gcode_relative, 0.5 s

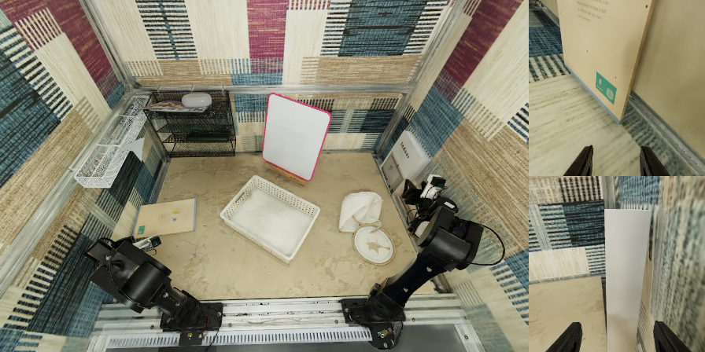R 412 -558 159, 98 -17 -5, -17 -98 -5, 61. L 241 568 48, 70 28 -66, -62 -22 -75, 39. Camera -111 59 880, 63 -1 -78, -3 -100 -1

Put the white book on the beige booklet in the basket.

T1 G91 G1 X0.2 Y-0.2 Z-1.1 A0.2 B0.0 C-0.1 S61.7
T2 G91 G1 X0.1 Y0.2 Z-0.9 A-0.1 B-0.2 C0.0 S38.2
